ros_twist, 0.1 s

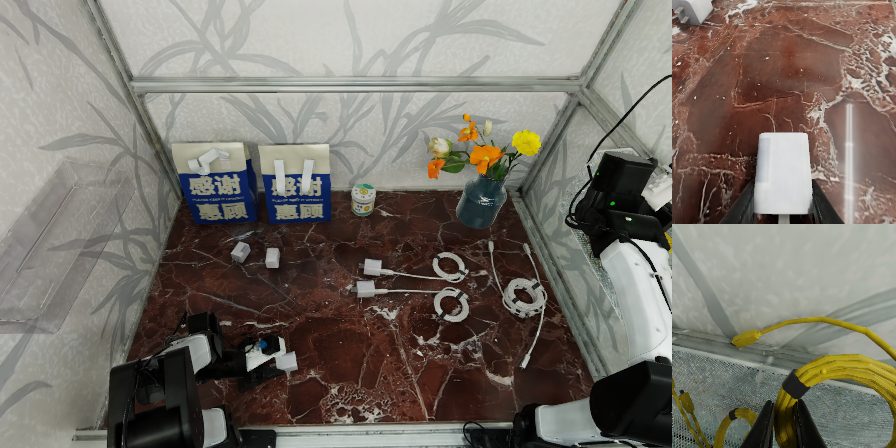R 326 -530 385, 21 -96 -20, -97 -23 5, 16. L 168 214 21, 19 -78 -60, -97 -24 1, 35. Camera -111 84 875, 63 -1 -77, 0 -100 1

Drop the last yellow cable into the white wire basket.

right_twist: {linear: {x: 0.001, y: 0.004, z: 0.001}, angular: {x: 0.00, y: 0.04, z: 0.01}}
right_gripper: {position: 0.046}
left_twist: {linear: {x: 0.000, y: 0.000, z: 0.000}, angular: {x: 0.00, y: 0.00, z: 0.00}}
left_gripper: {position: 0.000}
